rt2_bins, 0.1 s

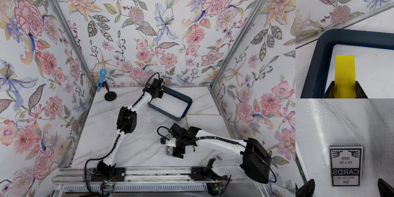R 139 -108 64, 4 19 -98, 99 -17 1, 93. L 572 -34 121, 64 -33 -70, -47 -88 0, 29. Camera -124 61 886, 64 0 -77, -1 -100 -1

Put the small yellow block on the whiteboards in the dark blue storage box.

0 128 128 128 128 128 128 0 125 121 120 128 128 124 207
